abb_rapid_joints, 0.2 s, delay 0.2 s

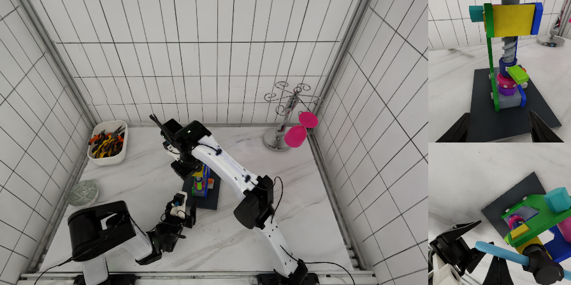R joints 46 131 143 -92 0 1, 321 33 202, 14 13 -98, 72 -70 1, 0. L joints -62 107 20 70 -44 -10, 271 41 85, 93 -29 -21, -30 -95 0, 62. Camera -126 -65 893, 65 0 -76, 0 -100 -1
T_ROB_R: MoveAbsJ [46.1,131.1,143.5,-91.7,0.5,0.7], vmax, fine, tool0;
T_ROB_R: g_MoveTo 0.0;
T_ROB_L: MoveAbsJ [-61.7,106.8,20.2,70.4,-43.7,-10.4], vmax, fine, tool0;
T_ROB_L: g_MoveTo 62.5;

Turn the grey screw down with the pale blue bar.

T_ROB_R: MoveAbsJ [46.1,131.0,140.8,-83.1,1.6,0.1], vmax, fine, tool0;
T_ROB_L: g_MoveTo 63.6;
